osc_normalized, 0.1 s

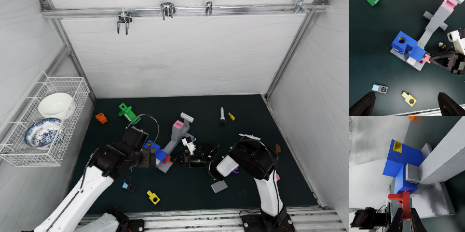R 277 76 57, 18 96 -20, 32 -25 -91, 10. L 216 198 222, 51 -14 -85, -8 -99 11, 89. Camera -129 82 875, 64 -2 -77, -4 -100 -1

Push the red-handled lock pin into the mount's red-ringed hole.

[0.007, 0.004, 0.000, 0.000, 0.000, 0.000, 1.00, 0.000, 0.000, 0.000, 0.000, 0.000, 0.000, -1.00]
